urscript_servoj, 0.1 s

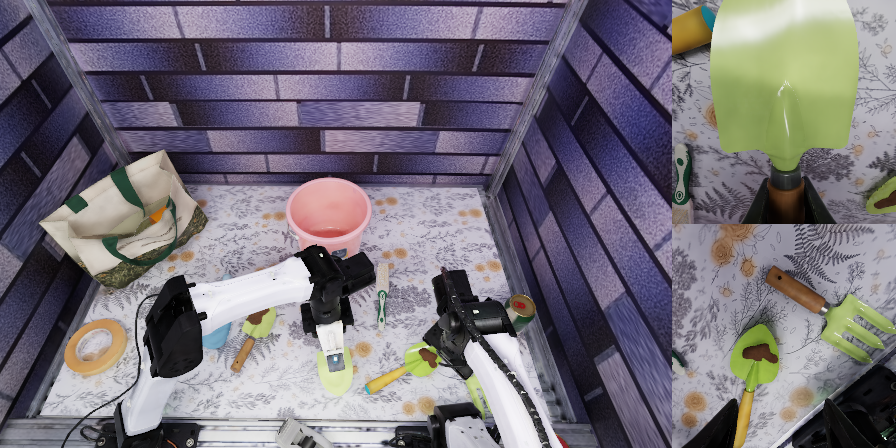R joints 7 51 47 -76 10 54, 145 -316 124, 18 -15 -97, -75 -67 -3, 60. L joints -61 123 109 -76 5 109, 197 -65 93, -6 -5 -100, -19 98 -4, 22. Camera -142 -85 881, 64 1 -77, 1 -100 0
servoj([0.1241, 0.8946, 0.8175, -1.3329, 0.1764, 0.9456]) # right
rq_move(92) # right
servoj([-1.0601, 2.1403, 1.9014, -1.3202, 0.0875, 1.8974]) # left
rq_move(196) # left

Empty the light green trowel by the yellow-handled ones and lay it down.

rq_move(93) # right
servoj([-1.0723, 2.2188, 1.9320, -1.3399, 0.1759, 1.9472]) # left
rq_move(255) # left
